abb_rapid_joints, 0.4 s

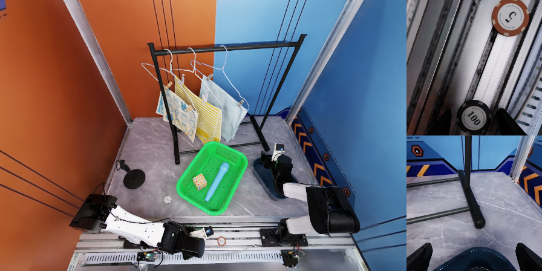R joints 1 83 21 42 9 3, 378 -323 108, 94 -14 -32, -15 -99 1, 93. L joints -102 64 23 -28 -14 -31, -13 88 6, 14 -36 -92, -94 -35 0, 55. Camera -129 54 877, 64 -1 -77, -1 -100 0
T_ROB_R: MoveAbsJ [0.8,82.8,20.8,41.8,8.8,2.7], vmax, fine, tool0;
T_ROB_R: g_MoveTo 93.4;
T_ROB_L: MoveAbsJ [-101.9,64.4,23.5,-28.3,-13.8,-30.5], vmax, fine, tool0;
T_ROB_L: g_MoveTo 54.5;

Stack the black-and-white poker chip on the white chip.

T_ROB_L: MoveAbsJ [-101.2,64.0,24.0,-30.7,-12.1,-29.7], vmax, fine, tool0;
T_ROB_L: g_MoveTo 53.7;
